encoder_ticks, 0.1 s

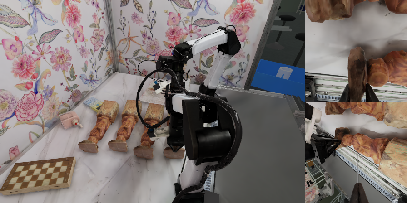R joints 37 73 59 -62 -36 28, 135 -78 170, -20 58 -79, 18 -77 -61, 1. L joints -64 81 51 -60 0 -74, 95 105 73, -1 0 -100, 18 -98 0, 24. Camera 11 595 675, 28 -75 -59, -94 -34 -1
2470,2877,2715,1343,1638,2361,1,1318,2966,2628,1363,2050,1201,24

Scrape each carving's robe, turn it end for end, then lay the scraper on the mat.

2382,2769,2636,1290,1661,2364,0,1318,2966,2628,1363,2050,1201,0
